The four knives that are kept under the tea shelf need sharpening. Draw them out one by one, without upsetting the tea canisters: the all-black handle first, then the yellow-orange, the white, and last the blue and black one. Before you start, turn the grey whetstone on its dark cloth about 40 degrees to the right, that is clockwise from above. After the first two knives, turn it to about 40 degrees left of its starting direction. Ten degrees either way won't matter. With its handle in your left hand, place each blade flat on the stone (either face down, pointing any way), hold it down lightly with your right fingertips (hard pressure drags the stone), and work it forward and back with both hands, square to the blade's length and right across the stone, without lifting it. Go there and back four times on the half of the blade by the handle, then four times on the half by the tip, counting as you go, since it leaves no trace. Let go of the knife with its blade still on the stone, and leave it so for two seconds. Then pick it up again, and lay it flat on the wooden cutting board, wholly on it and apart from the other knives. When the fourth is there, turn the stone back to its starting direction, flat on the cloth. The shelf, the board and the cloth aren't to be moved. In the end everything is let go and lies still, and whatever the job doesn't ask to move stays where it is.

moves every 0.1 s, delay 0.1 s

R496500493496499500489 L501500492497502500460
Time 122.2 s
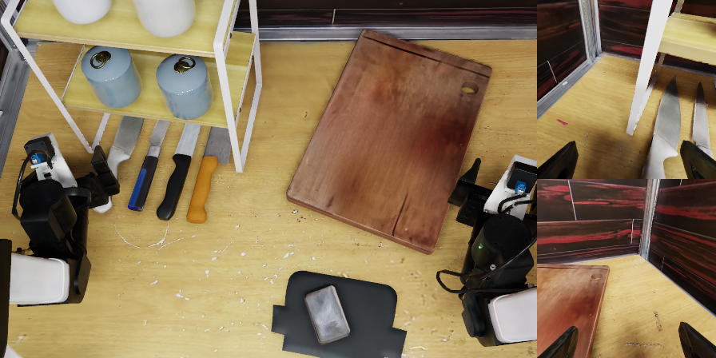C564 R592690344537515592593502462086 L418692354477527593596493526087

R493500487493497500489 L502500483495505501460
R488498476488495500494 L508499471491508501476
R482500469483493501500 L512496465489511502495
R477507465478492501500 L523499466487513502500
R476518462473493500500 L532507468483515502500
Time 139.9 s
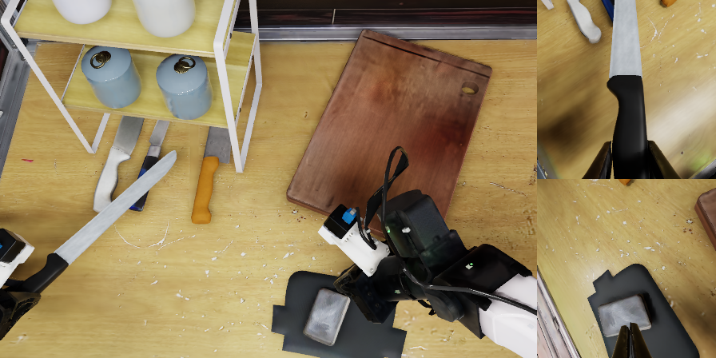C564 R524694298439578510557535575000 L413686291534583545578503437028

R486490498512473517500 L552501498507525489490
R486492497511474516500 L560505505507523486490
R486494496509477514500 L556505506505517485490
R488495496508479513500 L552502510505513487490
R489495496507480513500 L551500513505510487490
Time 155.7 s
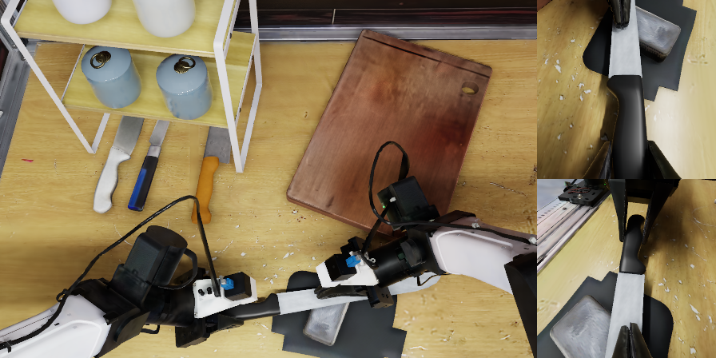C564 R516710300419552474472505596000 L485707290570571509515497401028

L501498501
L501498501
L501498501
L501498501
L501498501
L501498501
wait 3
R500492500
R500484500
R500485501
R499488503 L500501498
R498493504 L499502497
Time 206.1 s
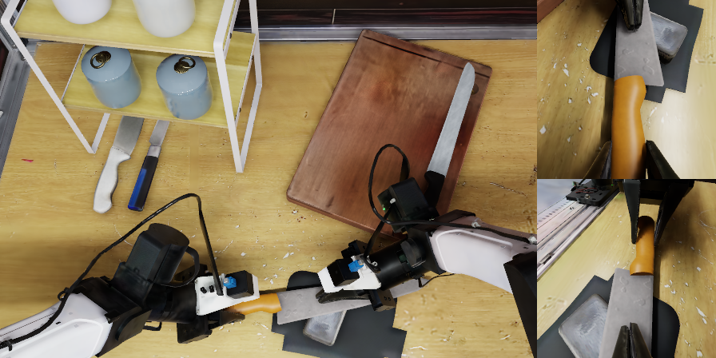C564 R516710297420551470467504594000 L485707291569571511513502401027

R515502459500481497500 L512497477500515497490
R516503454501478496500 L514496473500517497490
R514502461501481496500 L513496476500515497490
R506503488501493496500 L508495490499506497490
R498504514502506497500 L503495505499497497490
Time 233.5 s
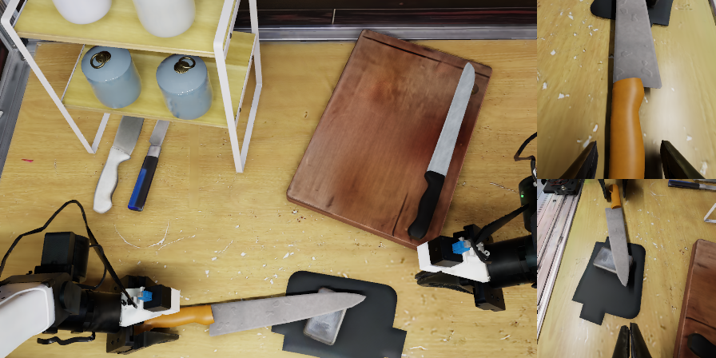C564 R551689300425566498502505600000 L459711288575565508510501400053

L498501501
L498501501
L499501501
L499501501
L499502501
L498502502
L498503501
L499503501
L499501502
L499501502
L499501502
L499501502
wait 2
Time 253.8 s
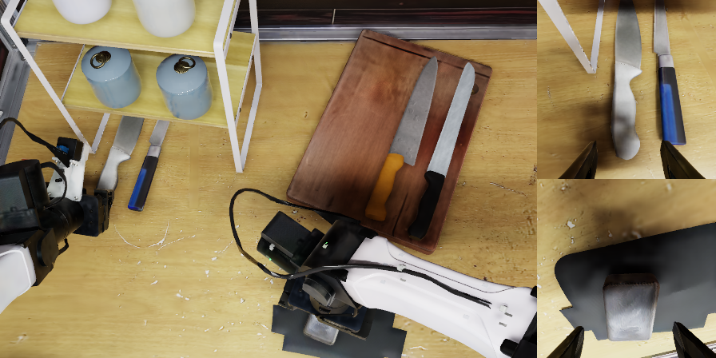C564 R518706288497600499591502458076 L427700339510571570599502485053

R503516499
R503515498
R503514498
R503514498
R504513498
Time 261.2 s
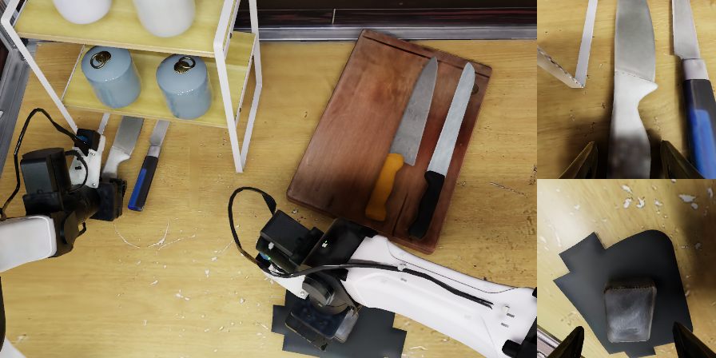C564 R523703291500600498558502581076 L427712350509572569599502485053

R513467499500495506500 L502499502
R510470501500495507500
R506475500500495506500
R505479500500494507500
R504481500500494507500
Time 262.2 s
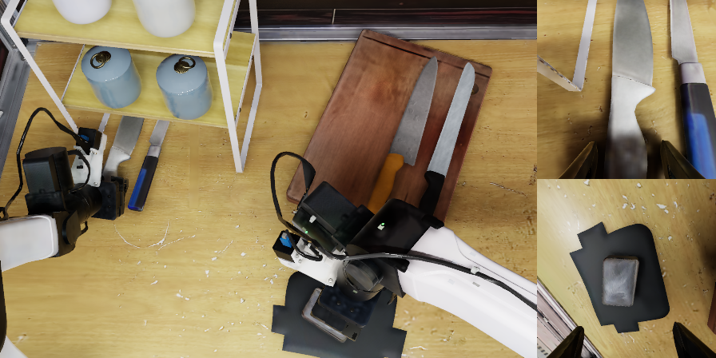C564 R529692294488599498549507587076 L428712351509571569599502486053

R504493496500497504500
R503494496499498503500
R502495496499498502500
R502494497
R502494498
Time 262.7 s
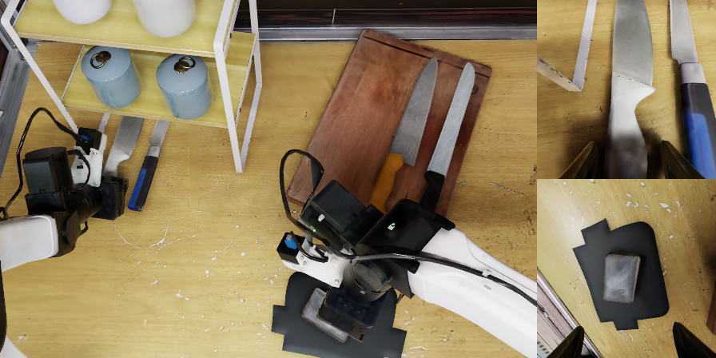C564 R529691293487599497547508588076 L428712351509571569599502486053

R501494498
R501495499
R500498499
hold
hold
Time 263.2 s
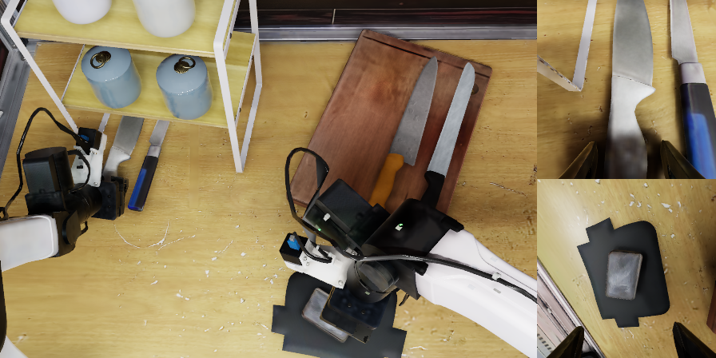C564 R530690292486599497546509588076 L428712351509571569599502486053

hold
R500500501500501500460 L500500500500500500460
R500500501500501500460 L500500500500500500460
R500500501500501500460 L500500500500500500462
R499500500500500500463 L500501500500500500462
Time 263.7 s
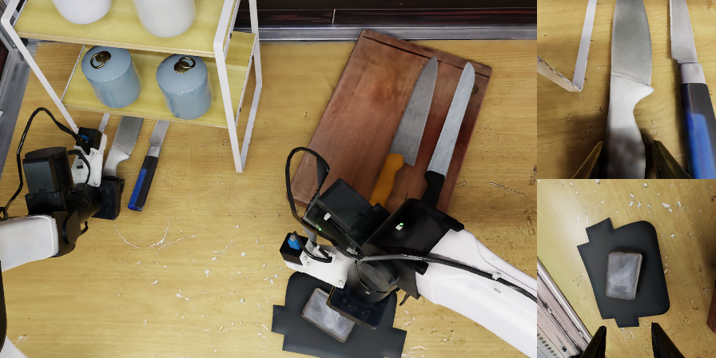C564 R530690292486599497547509588032 L428712351509571570599502486039

R499500500500500500473 L500500500500500500462
hold
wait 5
L500492492500501500490
L501483484
L501474472500503500490
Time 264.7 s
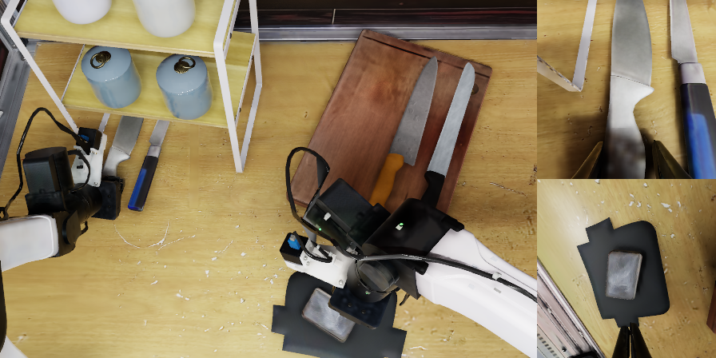C564 R530690292486599497547509588000 L428711350509572569599502486039

L502467464501504500490
L502467467502505500490
R502497502501499503500 L501472464501508500490
R503494504501497505500 L501479459499511499490
R505492505501496506500 L501483455498512499490
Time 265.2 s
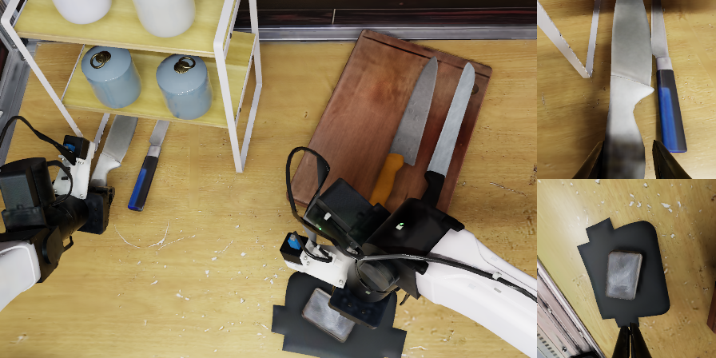C564 R530690293485599496547510588000 L427699338511570570598503481039

R506488505502493509500 L503486452498515499490
R507486505503491511500 L504489450498519499490
R508485505503489512500 L505493449498521498490
R506487505503488513500 L508497447498523498490
R504491505502487513500 L512500445499525497490
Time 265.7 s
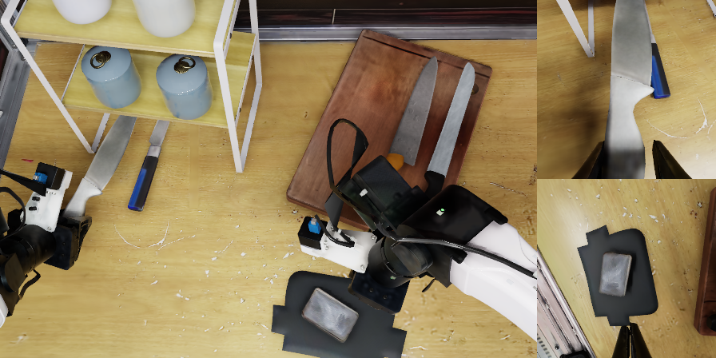C564 R533684297473596499541513590000 L422693322519571568595505468039

R501492505502486514500 L514501444499526496490
R492502502502485515500 L518501444500528495490
R483510499503484517500 L523501445501530495490
R481512496503485516500 L525497455503527495490
R477514498504485518500 L535494465504529494490
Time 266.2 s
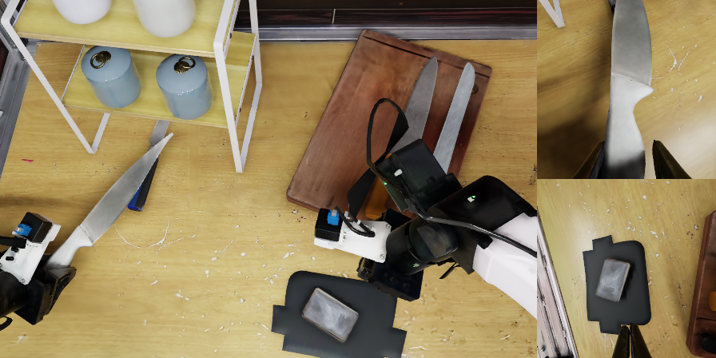C564 R532686299459591495526518595000 L420696302534574557584503446039

R474514500505484521500 L543493472505531493490
R476514501505485521500 L551493484505530493490
R479512501505485521500 L556494494504527492490
R482508501505487518500 L554493500504522492490
R486504500504487517500 L552494501503516491490
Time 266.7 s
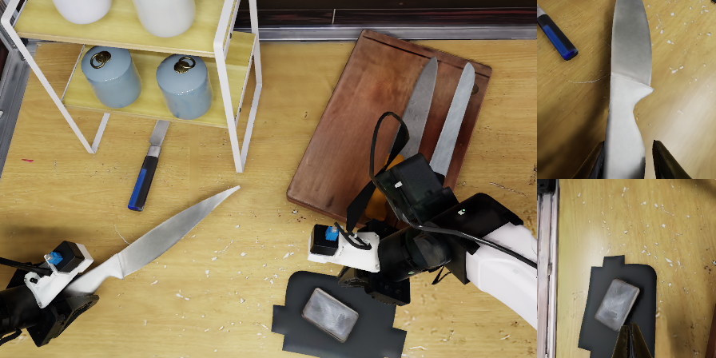C564 R525692300443582491510517598000 L431697297551574543561504421039

R490501499503488517500 L550495503501512491490
R493501498503488517500 L553496504500512491490
R495502496502490513500 L539496503499507491490
R495501494502489513500 L537496501499505492490
R495501494501489513500 L539497499498505493490
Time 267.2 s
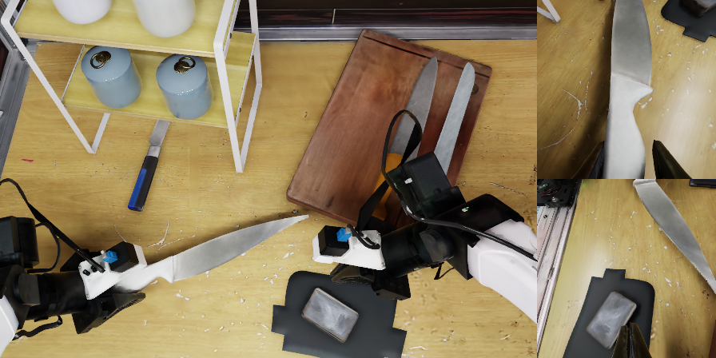C564 R522692301431571488496513599000 L448697299562572533542505409039

R497502494501488515500 L548497497498508494490
R497503493500490512500 L535497497498505495490
R497502493501490512500 L532497498498503495490
R497501492501490513500 L534498497498504496490
R498501493500490514500 L543499494498507496490
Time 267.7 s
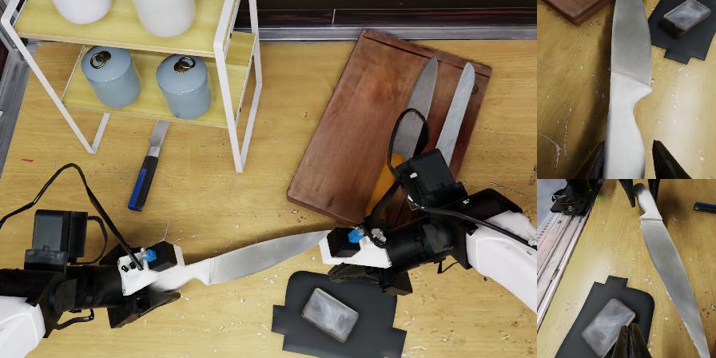C564 R520691302424562482484509598000 L464696298567570523529504404039

R499502493500492511500 L530500495497504497490
R498501492499492510500 L526499497498502497490
R498500491500493509500 L525498497499501497490
R499500492499494509500 L528497495499503497490
R499500493498495508500 L525497496499503497490
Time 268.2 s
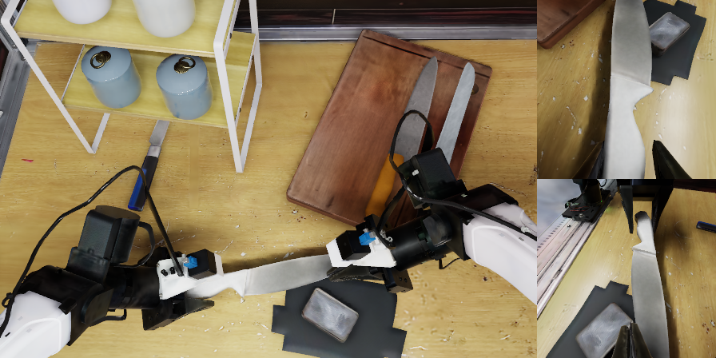C564 R520692302420555478477505597000 L475697295569570516520503402039

R499500493498496506500 L516497499
R499501493497497505500 L514496500500501497490
R500499494497498504500 L513494499501501497490
R500500494497498503500 L513494498501501497490
R500501494497499502500 L512494498501501497490
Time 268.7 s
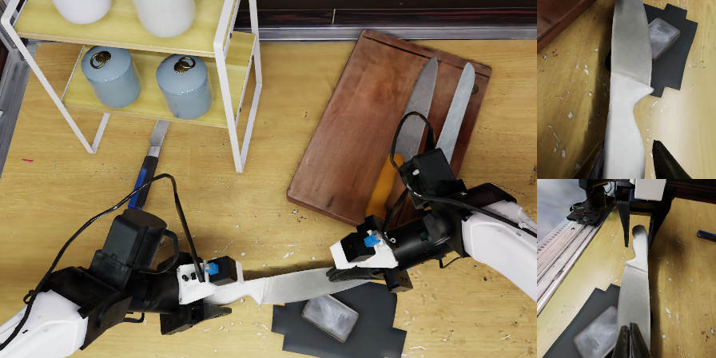C564 R519692302418552476474503596000 L481698293569571513517501401039

R500501495497499502500 L511495498501501497490
R500500496 L511496498
R501502496 L511497497500502497490
R501502497 L508497498
R501502498 L505497499
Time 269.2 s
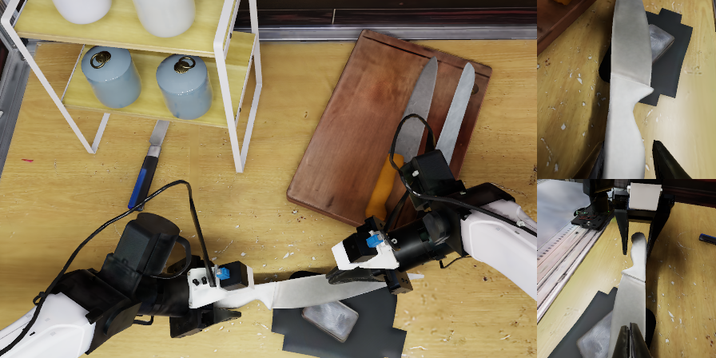C564 R519691301417549474472504596000 L484699292570571512515501401039

R501502499 L504495500
L503495500
L503495499
L503495499
L503495499
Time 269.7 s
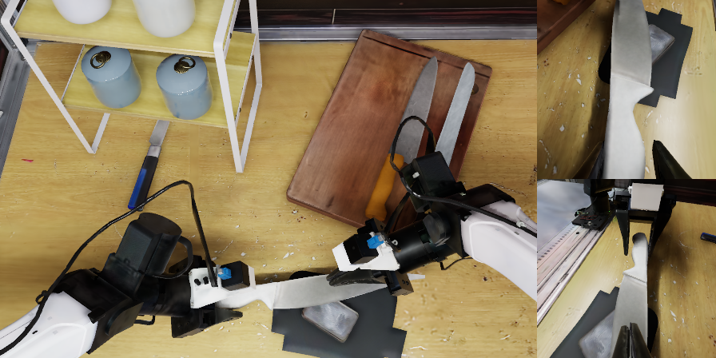C564 R519692300417549474473505596000 L485699292570570512515502401039

L503496499
L502496498
L502496498
L502497498
L501498498
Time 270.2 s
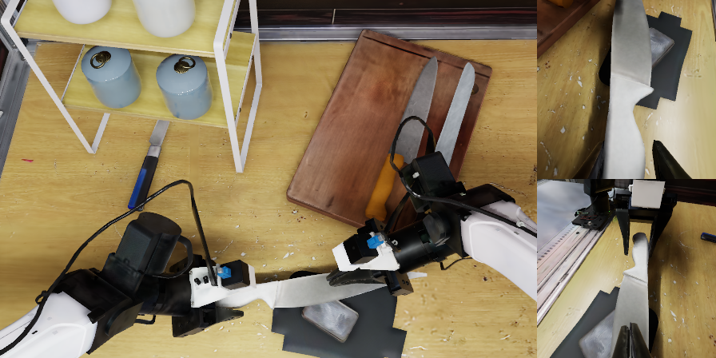C564 R519692300417549474473505596000 L485698292571570512515501401039

hold
hold
hold
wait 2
R496513500 L499511500
R493524500 L499519500500500501490
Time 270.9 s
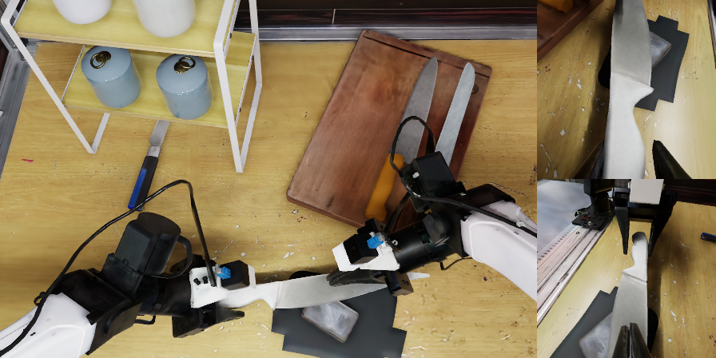C564 R519692300417549474473505596000 L485697292572569512515502401039

R492523501 L499520499
R491521504 L499521500
R491516506504500501500 L500517502
R492517506503500501500 L501517503
R494512504 L500513502
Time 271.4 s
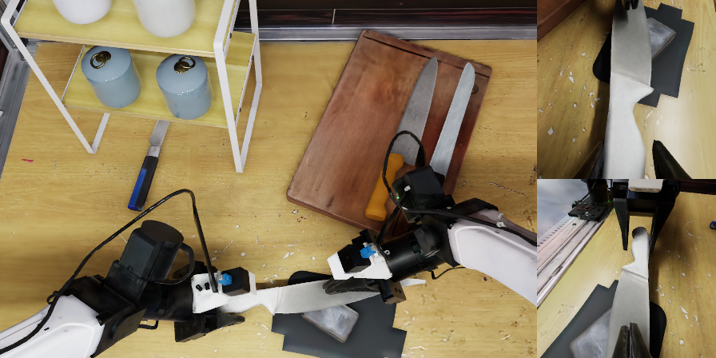C564 R518702300417549473473507596000 L485704292572569511514501401039

R494510504 L500510502
R495508503 L500507502
R495509503 L499508501
R495509502 L498509500
R495506502 L498508499
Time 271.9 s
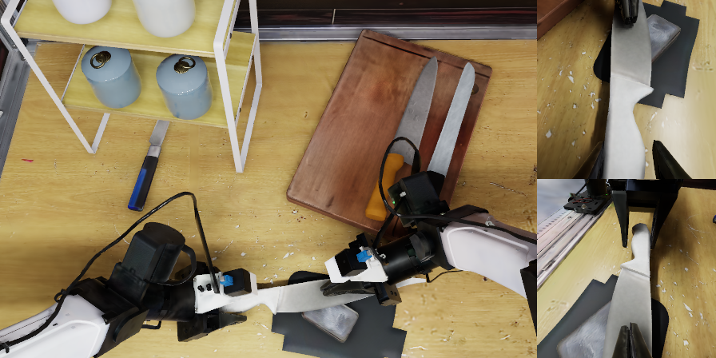C564 R517706300417549474473506596000 L486705292572568512515502401039

R495505501 L498507499
R496506501 L498507499
R496507501 L498506500
R497505501 L498505500
R497502501 L499503500
